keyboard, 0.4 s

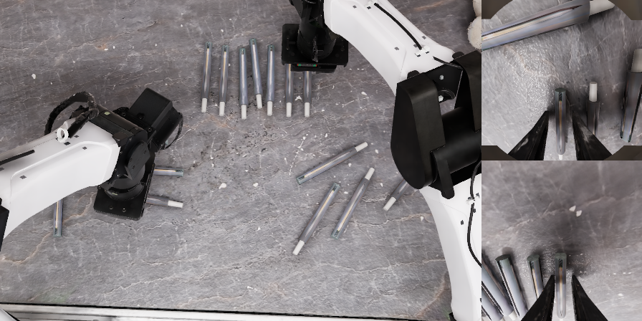R 119 824 459, 3 100 9, 100 -2 -5, 24. L -174 824 233, -15 99 2, 18 0 98, 36. Camera 838, 0 94 33, 100 0 0

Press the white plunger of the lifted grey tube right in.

R> a1 r62 w1 L> a1 r1 s1 x36
